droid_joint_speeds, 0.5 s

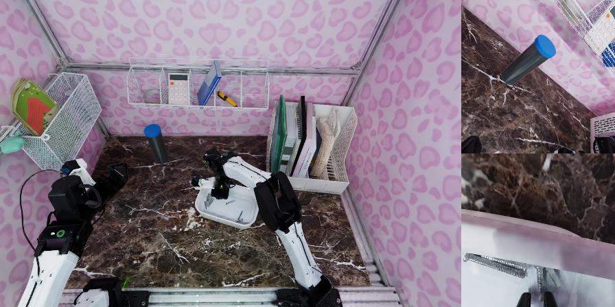R joints 36 134 109 -59 -7 -45, 375 -9 21, 1 16 -99, 99 -14 -1, 10. L joints 3 44 43 -18 9 -42, 305 298 282, 94 -9 -34, 17 -72 67, 92. Camera -107 -46 876, 64 -1 -77, -1 -100 1

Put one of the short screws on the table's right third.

[0.00, 0.00, 0.00, 0.00, 0.00, 0.00, 0.88, 0.00, 0.00, 0.00, 0.00, 0.00, 0.00, 0.00]
